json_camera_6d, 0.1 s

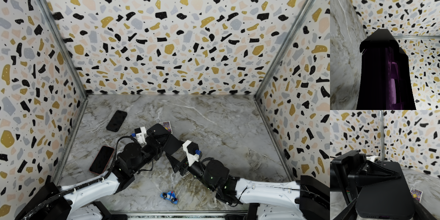R 40 156 729, -71 -54 46, 71 -51 49, 74. L 8 113 762, 71 -50 49, 4 -67 -74, 9. Camera 889, 1 -65 -76
{"right": {"position": [0.040, 0.156, 0.729], "rotation": [0.031, -0.666, -0.745, 0.707, -0.512, 0.488], "gripper": 0.074}, "left": {"position": [0.008, 0.113, 0.762], "rotation": [-0.702, -0.543, 0.460, 0.037, -0.673, -0.738], "gripper": 0.009}}

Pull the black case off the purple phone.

{"right": {"position": [0.039, 0.167, 0.742], "rotation": [-0.004, -0.661, -0.750, 0.708, -0.532, 0.465], "gripper": 0.063}, "left": {"position": [0.007, 0.109, 0.758], "rotation": [-0.708, -0.539, 0.456, 0.023, -0.664, -0.748], "gripper": 0.000}}
